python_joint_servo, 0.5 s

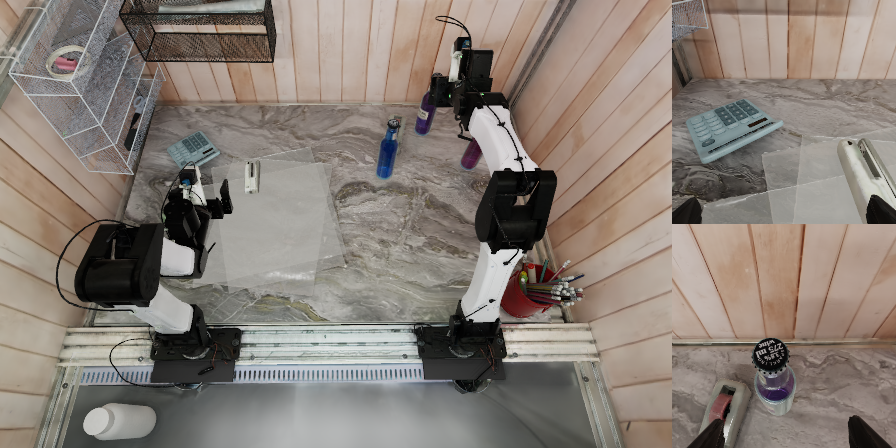R joints 1 114 103 -22 0 0, 583 -300 233, 83 1 -56, 1 -100 0, 68. L joints 0 91 14 65 0 0, 375 311 108, 98 2 -20, 2 -100 0, 95. Camera -165 -12 924, 46 -1 -89, -1 -100 0
right.servo_j([0.022, 1.992, 1.790, -0.378, 0.002, -0.001])
right.gripper.move(0.068)
left.servo_j([0.008, 1.585, 0.241, 1.140, -0.003, -0.007])
left.gripper.move(0.095)

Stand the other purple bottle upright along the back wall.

right.servo_j([-0.092, 1.717, 1.531, -0.385, 0.015, 0.002])
